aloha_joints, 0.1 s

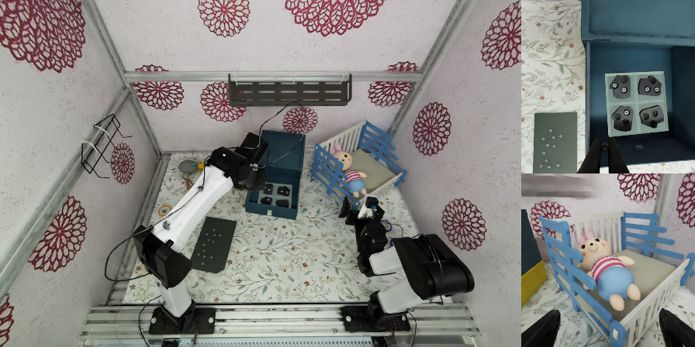R joints 6 90 9 78 15 2, 357 -311 143, 99 -15 -4, -15 -99 -1, 94. L joints -35 102 112 -72 -7 -23, 353 79 267, 45 -18 -88, -20 -97 9, 6. Camera -116 62 882, 64 -1 -77, -1 -100 0
[-0.610, 1.778, 1.954, -1.263, -0.117, -0.403, 0.06, 0.100, 1.574, 0.164, 1.359, 0.263, 0.036, 1.00]

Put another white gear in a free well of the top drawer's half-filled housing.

[-0.671, 1.884, 1.988, -1.316, -0.132, -0.471, 0.00, 0.100, 1.574, 0.164, 1.359, 0.263, 0.036, 1.00]
